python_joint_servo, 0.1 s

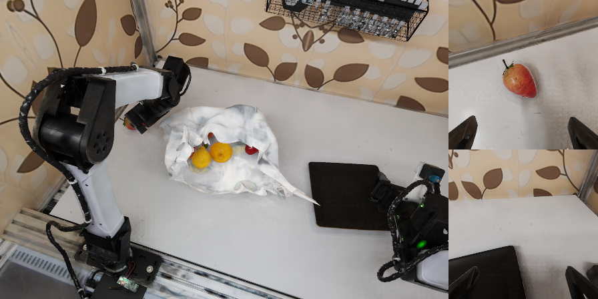R joints 0 87 12 59 -1 4, 359 -302 93, 96 1 -27, -1 -100 -6, 93. L joints -1 102 70 -41 -39 -67, 376 402 95, 22 62 -75, 95 -32 2, 93. Camera -117 3 710, 57 18 -80, 30 -95 0
right.servo_j([-0.007, 1.515, 0.214, 1.035, -0.011, 0.061])
right.gripper.move(0.093)
left.servo_j([-0.009, 1.787, 1.215, -0.710, -0.676, -1.164])
left.gripper.move(0.093)

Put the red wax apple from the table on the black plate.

left.servo_j([0.002, 1.824, 1.258, -0.770, -0.691, -1.206])
